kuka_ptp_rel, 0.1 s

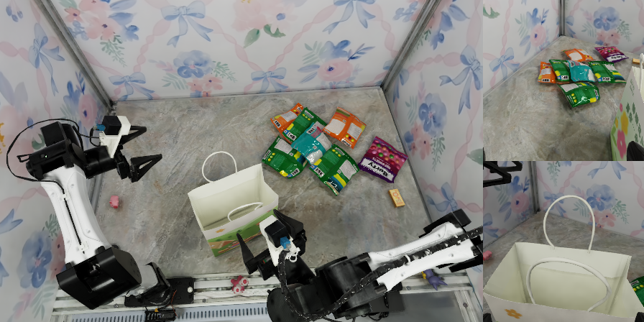R joints 106 74 73 -41 72 39, 78 14 353, 85 48 -21, 49 -87 2, 92. L joints 25 82 89 -82 76 74, 295 265 365, 48 -84 -25, -87 -49 0, 92. Camera -103 46 970, 49 0 -87, -5 -100 -2

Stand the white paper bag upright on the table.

R: PTP_REL {A1 -0.47, A2 0.07, A3 -0.55, A4 1.53, A5 0.20, A6 -0.95}
R: GRIP(91.9)
L: GRIP(92.8)
